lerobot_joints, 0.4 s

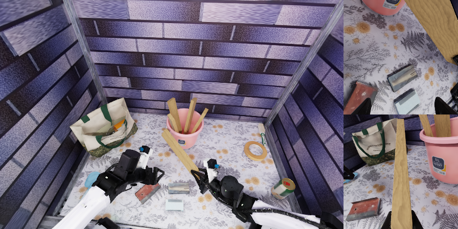R joints 49 57 14 32 4 17, 228 -60 168, 70 69 -19, 63 -72 -28, 18. L joints -30 53 43 -34 19 -22, 218 118 178, 43 -61 -66, -39 -79 48, 76. Camera -115 51 885, 70 -1 -71, -1 -100 1
{"right_j1.pos": 49.2, "right_j2.pos": 57.4, "right_j3.pos": 14.1, "right_j4.pos": 32.3, "right_j5.pos": 3.7, "right_j6.pos": 17.4, "right_grip.pos": 19, "left_j1.pos": -29.9, "left_j2.pos": 53.5, "left_j3.pos": 43.0, "left_j4.pos": -34.4, "left_j5.pos": 19.4, "left_j6.pos": -22.2, "left_grip.pos": 81}

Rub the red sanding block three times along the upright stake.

{"right_j1.pos": 25.3, "right_j2.pos": 62.8, "right_j3.pos": 12.9, "right_j4.pos": 28.9, "right_j5.pos": -36.0, "right_j6.pos": -4.4, "right_grip.pos": 0, "left_j1.pos": -28.4, "left_j2.pos": 57.6, "left_j3.pos": 41.3, "left_j4.pos": -41.4, "left_j5.pos": 16.5, "left_j6.pos": -3.3, "left_grip.pos": 89}
